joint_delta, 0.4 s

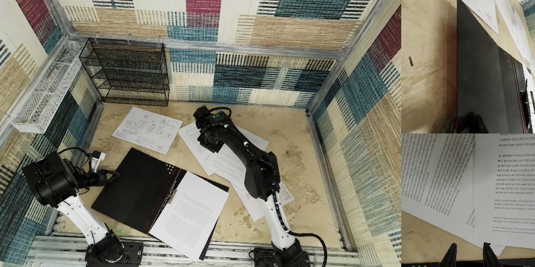R joints 36 137 129 -73 6 65, 422 -30 91, 18 1 -98, -50 -86 -10, 26. L joints 41 118 58 -48 60 54, 298 374 24, 45 -75 -49, -26 -63 73, 18. Camera -110 11 967, 57 0 -82, 4 -100 3

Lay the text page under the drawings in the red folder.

R478514532498496473501 L500500500500500500496
